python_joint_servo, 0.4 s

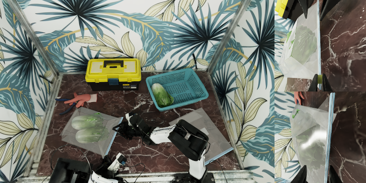R joints 50 111 49 32 -21 80, 262 106 72, 24 85 -46, -17 -43 -89, 37. L joints -102 101 37 -65 -58 -77, 114 149 66, 89 16 -43, -26 -61 -75, 8. Camera -97 2 996, 56 -2 -83, -3 -100 1
right.servo_j([0.873, 1.933, 0.852, 0.560, -0.363, 1.402])
right.gripper.move(0.037)
left.servo_j([-1.778, 1.756, 0.646, -1.133, -1.007, -1.345])
left.gripper.move(0.008)

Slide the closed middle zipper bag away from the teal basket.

right.servo_j([0.871, 1.968, 0.856, 0.568, -0.351, 1.415])
right.gripper.move(0.038)
left.gripper.move(0.000)
